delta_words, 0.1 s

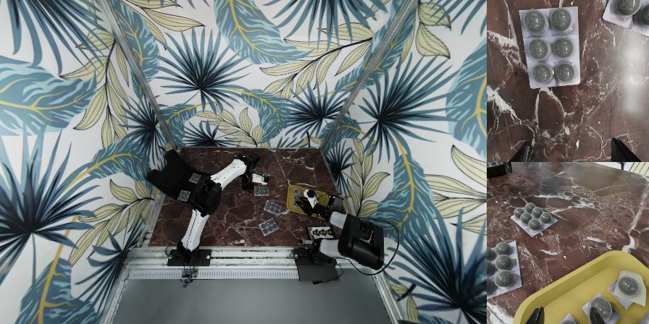R 338 828 375, -64 43 63, 71 2 71, 34. L 56 811 454, 21 98 -3, -7 -1 -100, 61. Camera 900, 1 78 62, 100 -2 0

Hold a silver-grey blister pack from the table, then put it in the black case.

R right 0 tipaway 0 close 1 L right 25 down 5 away 4 ccw 2 tipright 1 open 1
